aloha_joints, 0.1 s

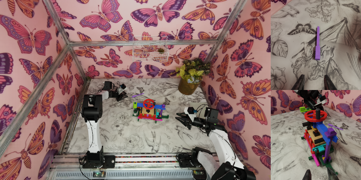R joints -17 52 29 -31 -69 -53, 225 -206 183, 48 83 -28, 87 -50 1, 23. L joints -2 129 85 -13 51 49, 498 154 55, 32 -78 -53, -92 -38 0, 33. Camera -120 61 885, 63 1 -78, -1 -100 -2
[-0.041, 2.244, 1.489, -0.234, 0.882, 0.852, 0.35, -0.297, 0.916, 0.508, -0.536, -1.204, -0.927, 0.24]

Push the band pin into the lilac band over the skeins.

[-0.061, 2.273, 1.496, -0.192, 0.919, 0.843, 0.35, -0.297, 0.916, 0.508, -0.536, -1.204, -0.927, 0.24]
